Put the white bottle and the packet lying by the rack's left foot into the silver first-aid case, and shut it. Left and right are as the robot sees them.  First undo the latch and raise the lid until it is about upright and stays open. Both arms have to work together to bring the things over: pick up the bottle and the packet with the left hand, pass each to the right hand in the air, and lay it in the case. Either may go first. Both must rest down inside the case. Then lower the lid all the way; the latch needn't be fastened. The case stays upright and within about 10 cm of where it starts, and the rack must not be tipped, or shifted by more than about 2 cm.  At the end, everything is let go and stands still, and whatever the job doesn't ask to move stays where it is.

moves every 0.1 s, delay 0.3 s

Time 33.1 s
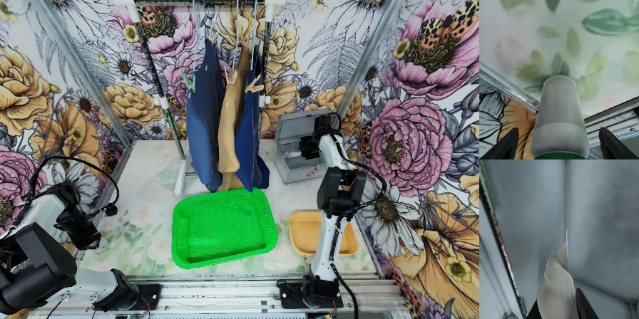C550 R574673403486586549519551416028 L363683305490598485579498438080

R500542501496502501490 L501503500500500500494
R500528498497502501490 L501504500500500500491
R500515498498502501490 L501503500500500499494
R500508500 L501504500500500500491
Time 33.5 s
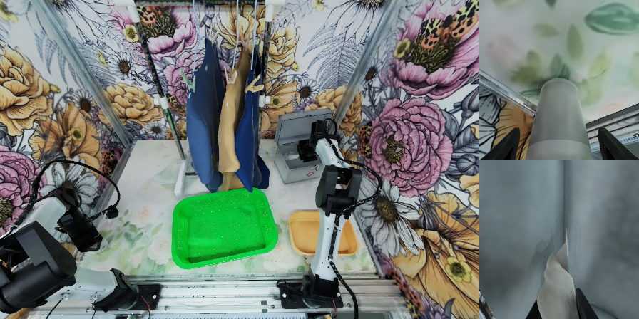C550 R574680405486586550520552417028 L363686304490598484579498439078

R501506501 L501504500500500500493
R501506501499502500529 L501503500500500500460
R500506500499502500529 L500502500500500500460
R501506500499502500524 L500501501500500500460
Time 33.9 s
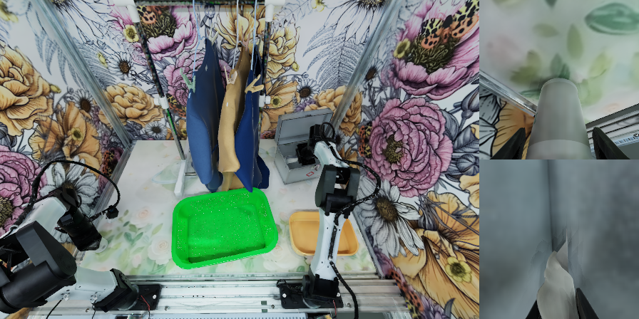C550 R574686404486587547520549415028 L363686304490598484579498439067

R501506500 L500501501500500500460
R501500486491502500500 L506490495497499498460
R501493471483501499500 L512479490495498496490
R500472479488500500500 L512466492495498496490
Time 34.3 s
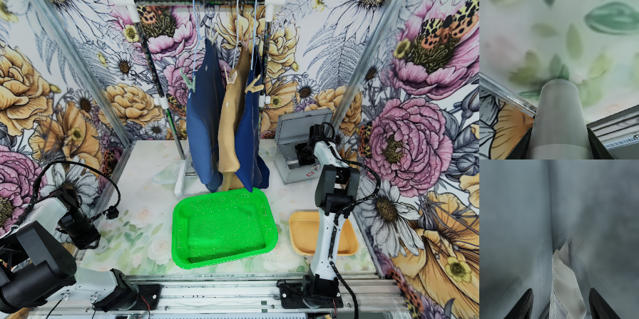C550 R574686404486587547519549415055 L363686304490598484579498439048

R499452491496500501500 L509456498498498498490
R498430502512499503500 L503457506502500502490
R497418506524498505500 L501464509504501503490
R499418482525498506500 L502475505504500502490
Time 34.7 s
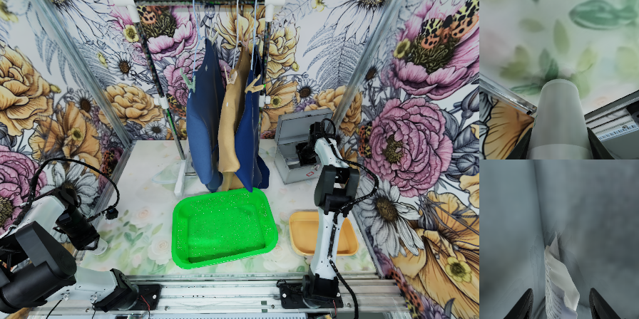C550 R574684401487591540518542411056 L364684302493598480579493440048

R503407466527498505500 L502483502503500502490
R508411456525499503500 L502487500
R512424455522500502500 L502488501
R510449463514500501500 L502489501
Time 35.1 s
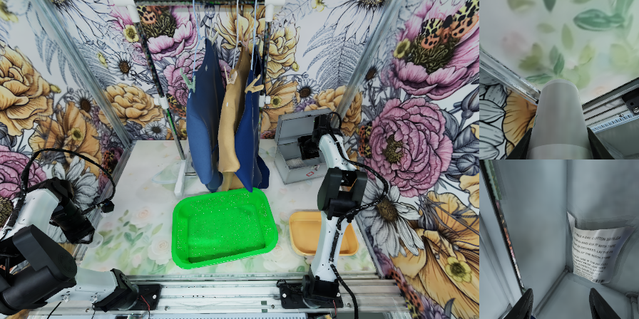C550 R572668399484584551518553417056 L364675304491598482579496439048

R507470470508500501500 L502489502
R504482484505499501500 L501490502
R502487490504499500500 L500493502
R502484494505498500500 L500497501
